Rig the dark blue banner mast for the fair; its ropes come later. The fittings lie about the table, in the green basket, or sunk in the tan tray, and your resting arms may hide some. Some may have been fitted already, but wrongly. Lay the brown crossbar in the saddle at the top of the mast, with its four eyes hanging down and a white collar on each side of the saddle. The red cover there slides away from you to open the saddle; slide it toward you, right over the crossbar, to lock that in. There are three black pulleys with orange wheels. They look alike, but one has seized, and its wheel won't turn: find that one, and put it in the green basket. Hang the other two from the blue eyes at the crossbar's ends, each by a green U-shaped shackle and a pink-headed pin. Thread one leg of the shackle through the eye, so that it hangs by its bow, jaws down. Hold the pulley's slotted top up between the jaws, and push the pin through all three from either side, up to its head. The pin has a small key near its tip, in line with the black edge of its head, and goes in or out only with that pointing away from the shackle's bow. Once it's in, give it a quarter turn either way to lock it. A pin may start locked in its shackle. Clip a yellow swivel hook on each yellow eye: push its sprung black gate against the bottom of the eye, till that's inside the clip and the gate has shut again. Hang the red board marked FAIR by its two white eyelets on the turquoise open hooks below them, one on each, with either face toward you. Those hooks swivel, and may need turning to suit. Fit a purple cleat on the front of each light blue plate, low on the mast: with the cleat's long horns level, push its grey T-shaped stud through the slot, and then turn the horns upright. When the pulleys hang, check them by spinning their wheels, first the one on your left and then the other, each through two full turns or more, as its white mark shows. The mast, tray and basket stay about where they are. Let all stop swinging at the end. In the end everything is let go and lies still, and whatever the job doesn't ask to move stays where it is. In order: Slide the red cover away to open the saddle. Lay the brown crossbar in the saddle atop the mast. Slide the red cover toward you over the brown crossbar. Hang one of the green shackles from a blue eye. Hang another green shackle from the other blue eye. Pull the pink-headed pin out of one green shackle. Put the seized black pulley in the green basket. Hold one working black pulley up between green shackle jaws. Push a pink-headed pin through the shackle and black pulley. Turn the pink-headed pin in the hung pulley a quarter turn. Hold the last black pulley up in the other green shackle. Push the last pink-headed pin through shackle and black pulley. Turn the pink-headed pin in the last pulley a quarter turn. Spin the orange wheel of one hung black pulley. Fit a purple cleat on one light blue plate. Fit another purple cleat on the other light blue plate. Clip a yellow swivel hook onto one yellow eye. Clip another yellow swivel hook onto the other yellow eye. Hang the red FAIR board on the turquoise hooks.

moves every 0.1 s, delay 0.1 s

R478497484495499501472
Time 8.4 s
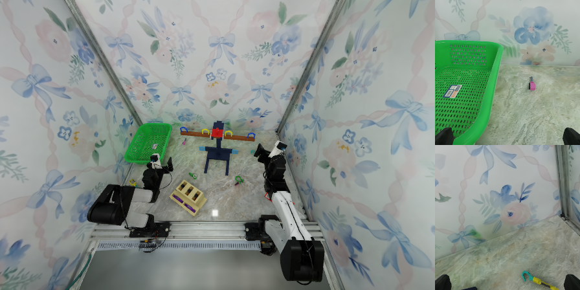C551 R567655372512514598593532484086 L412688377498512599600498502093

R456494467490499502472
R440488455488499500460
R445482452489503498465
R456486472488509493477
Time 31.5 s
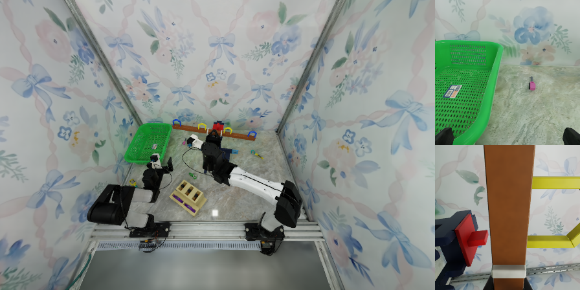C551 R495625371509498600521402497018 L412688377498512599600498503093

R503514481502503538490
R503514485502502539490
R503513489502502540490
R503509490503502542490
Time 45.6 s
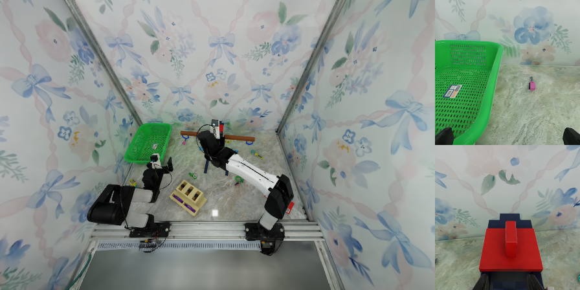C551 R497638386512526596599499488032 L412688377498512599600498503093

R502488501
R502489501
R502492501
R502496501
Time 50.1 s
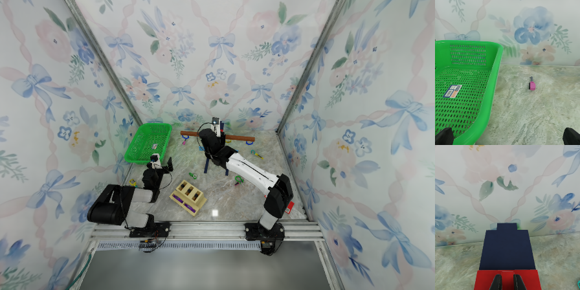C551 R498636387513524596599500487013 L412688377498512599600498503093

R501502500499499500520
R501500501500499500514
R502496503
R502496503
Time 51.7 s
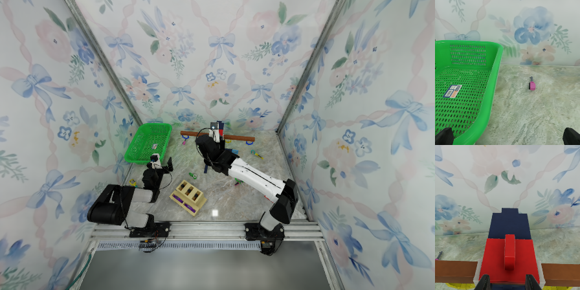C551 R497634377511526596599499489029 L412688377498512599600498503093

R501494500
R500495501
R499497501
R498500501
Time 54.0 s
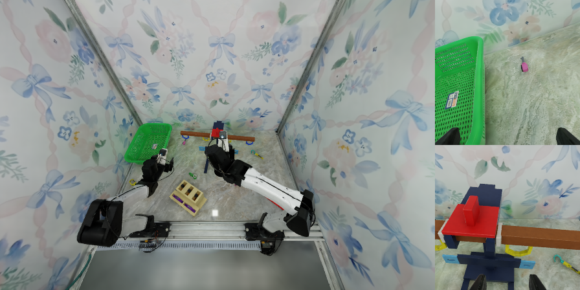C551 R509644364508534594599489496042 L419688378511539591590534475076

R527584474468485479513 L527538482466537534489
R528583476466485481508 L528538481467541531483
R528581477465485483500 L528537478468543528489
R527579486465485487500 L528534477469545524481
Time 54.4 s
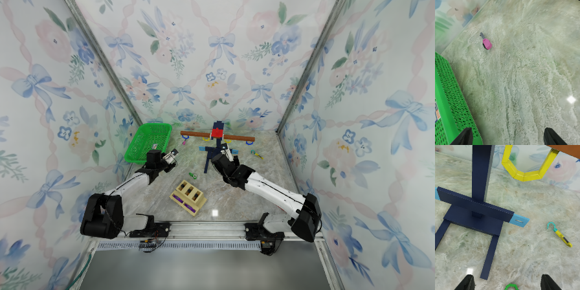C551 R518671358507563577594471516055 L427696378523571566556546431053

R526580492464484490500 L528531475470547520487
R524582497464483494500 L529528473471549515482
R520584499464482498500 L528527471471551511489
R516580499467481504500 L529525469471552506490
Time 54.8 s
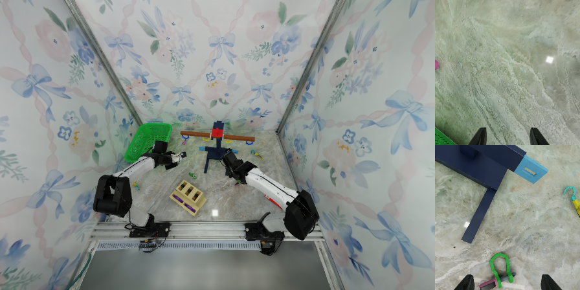C551 R527692360507584554590471532055 L433702378531587539518534408033

R512573501471482509500 L530523467471552502495
R505555499479484511500 L530520465472551496500
R500539498485486511500 L529518463472550492500
R495519495492489508500 L523512463475540490500
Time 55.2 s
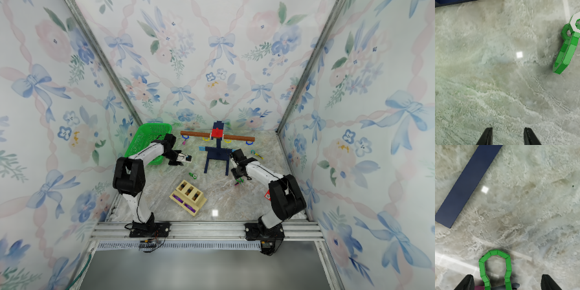C551 R533712362497595532588487546055 L442709378538592503471515405028

R494509494495493506500 L518507464478531490500
R497505492496495503500 L511500466483519492500
R500505492496497502500 L508495472487511494500
R501505492496498501500 L506495476489506496500
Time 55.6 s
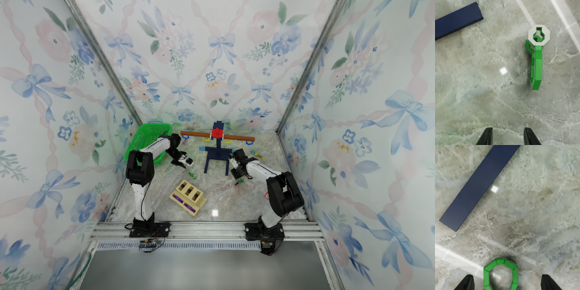C551 R531713363491595531585491552055 L445712373541590483449507414028

R502505492496499501500 L505496480490504497500
R503505492497500501500 L505497483491502497500
R503505492497500500500 L505498484491501497500
R502504494 L504499485492501498500
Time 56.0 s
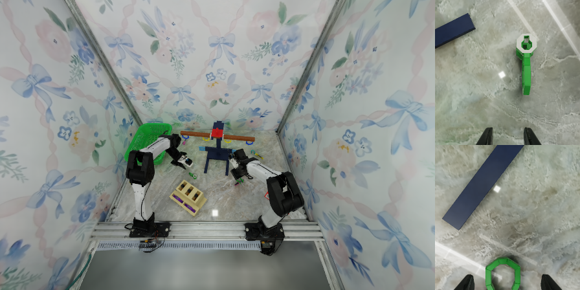C551 R531714361490595529585493552055 L446711372542588480448506415028

R501500497 L502499488493501499500
L501499492496500500500
L500499496
L499500498
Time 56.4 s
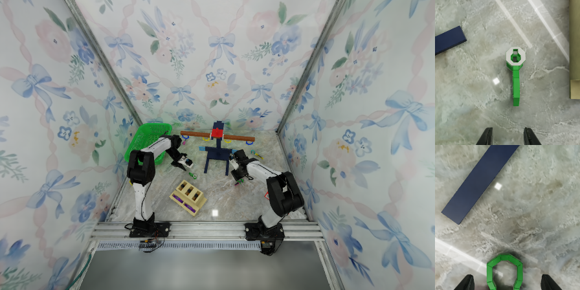C551 R531714361490596528585493552055 L447711369543587475447502415028

hold
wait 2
R499507500493500498500 L502509496499499501500
R499515499486500495500 L504518493
R498522499481500493500 L507524492
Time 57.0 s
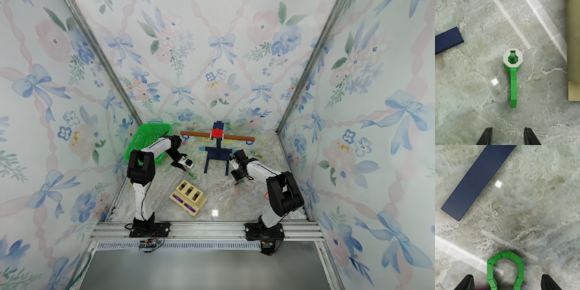C551 R531717361493598520585495553055 L447714366542586472447499415028

R499524498479500492500 L509524496501499501500
R500518495482500493500 L509519502
R501512494486500495500 L508515505503498500500
R501505494491500497500 L504511505502498500500
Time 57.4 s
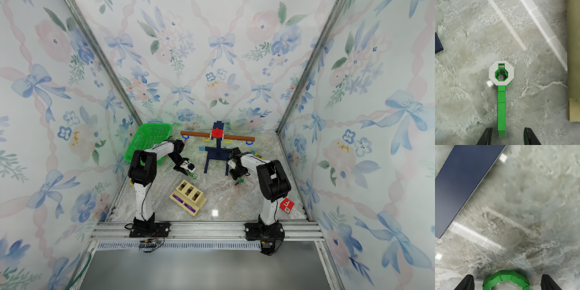C551 R531723361499600505584498553055 L449718364542586472447498415028

R500502496494500498500 L502509505
R499501498497500499500 L501507504
L500506503
R499502500 L500506502
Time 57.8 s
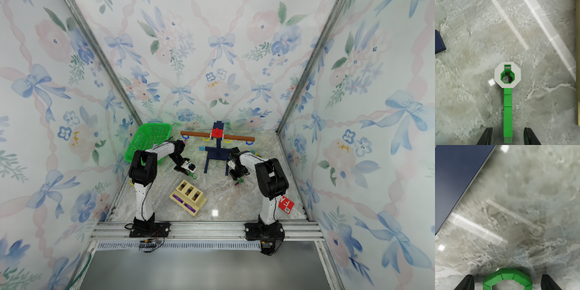C551 R532723360500600502584499554055 L450719365542587473448499415028

R499502500 L500506502
R498501500 L500505502
L500503501
hold
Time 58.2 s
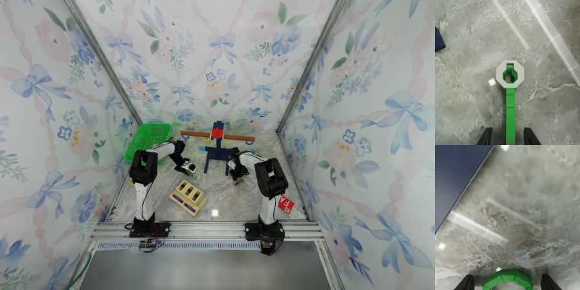C551 R532723360500600500584499554055 L450720365542587473448499414028

hold
R500500500500500500473 L500500500501500500472
R500501500500500500473 L500499500501500500472
R500501500500500500485 L500499500500500500488
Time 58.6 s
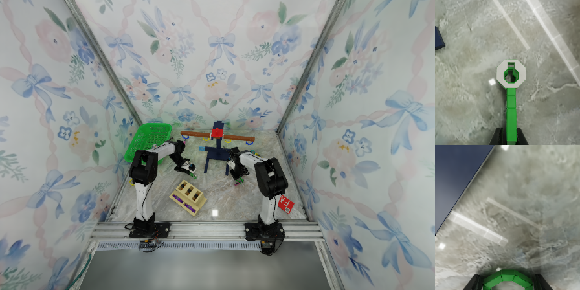C551 R532723360500600500584499554037 L450720365542587474448499414006

R500500500500500500492 L499499500500500500495
R500500500500500500492 L499499501501500500495
R500500500500500500492 L499499501501500500495
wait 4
R500492499503500501490 L498484501501499501495
R500483498506500502490 L495470501501498501495
R500476496513500505490 L484455500502488506495
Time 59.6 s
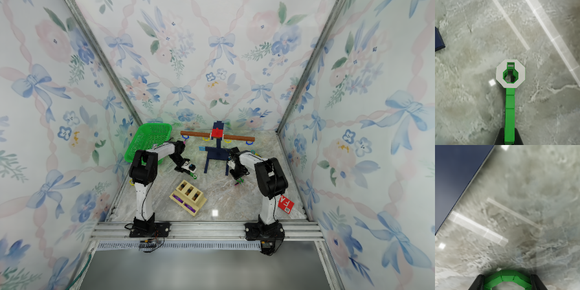C551 R532722359500600501584499554037 L450719365542587473449498414006

R500470495520501507490 L473442500503479510495
R496465495523500509490 L460436499504467515495
R491463499523500509490 L450441494503459518495
R482458499519499508490 L446449491501453518495
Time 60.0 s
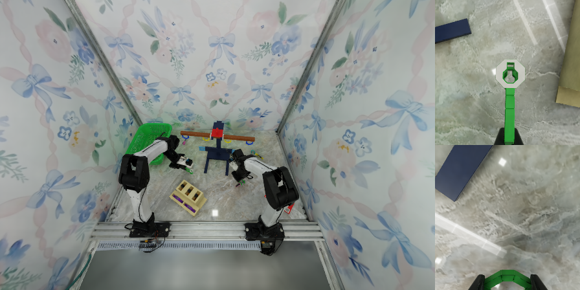C551 R532714356494598517585496553037 L441701366539592490472502404006

R476454496514499507490 L445454492501450517495
R472450492510499506490 L449455494503448515495
R472446489507500506490 L453455495504447514495
R472442488506500506490 L477455495506446510495
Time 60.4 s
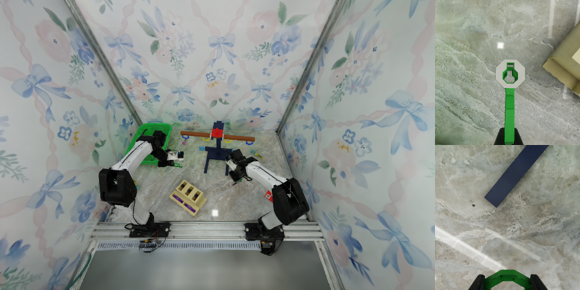C551 R522700353486595527583497556037 L425685363524596512526506404006

R473442485505500506490 L497456497508446507495
R475445483504501505490 L519455500512446502495
R477448482503501505490 L531453503516445498495
R485458486503502503490 L533450508520443491495
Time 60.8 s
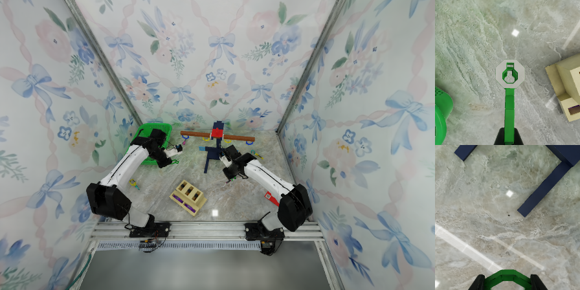C551 R512686349480594528581500558037 L432676359512596524560512421006

R492467490503502502490 L532448512523442486495
R499479494503503501490 L529448515525444480495
R503486497503502501490 L529447516526447476495
R503489500504502501490 L521453517523457477495
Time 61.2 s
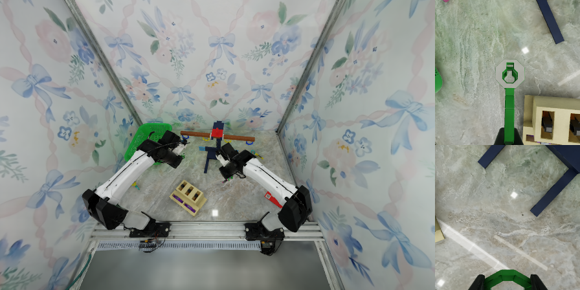C551 R510681347480594527582501558037 L444667358507590542590513458006

R502489502505502501490 L515458518520465480495
R501488503505501502490 L505466518516476486495
R501488503505501502490 L500472516513484491495
R501488503505501502490 L499475513511490494495
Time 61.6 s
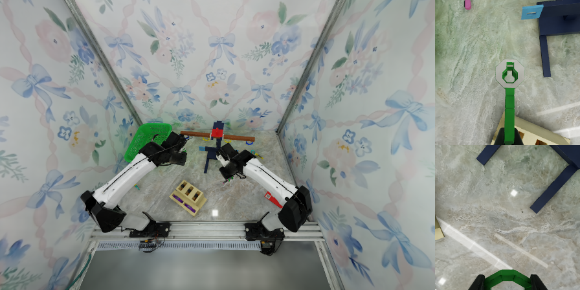C551 R510680346480594528582501557037 L448662359506585552599503484006

R500490503504501501490 L500477512511493496495
R499494503503500501490 L500477517511495497495
R498498502 L500477523510496497495
L501480526509497497495
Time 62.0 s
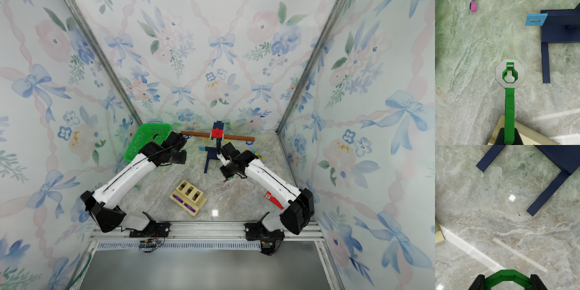C551 R510678347479593530582500557037 L448659362506583556599501487006

L502486527507498499495
L502493527505499500495
L503494526504500501495
L503493523504500500495
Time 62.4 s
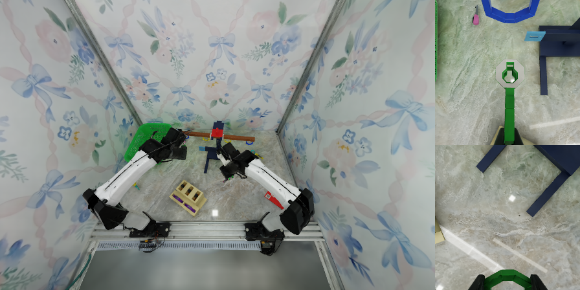C551 R510677347479593531582500557037 L448658366505582557599501489006

L503491520504500500495
L503492515504500499495
R501502499 L502493512503500500495
R501502499 L502494510503501500495
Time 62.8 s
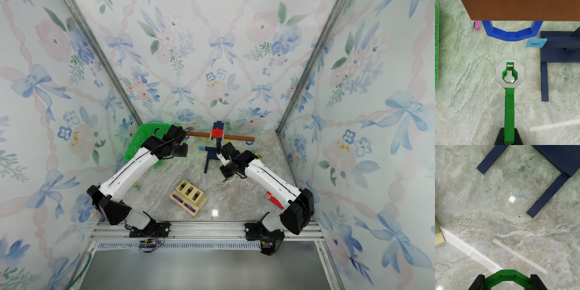C551 R510677347479593531582500557037 L449657369505581558599501489006

R501502499 L502494509503501500495
R501502499 L501495509
R501502499 L501495509
R501502499 L501495508
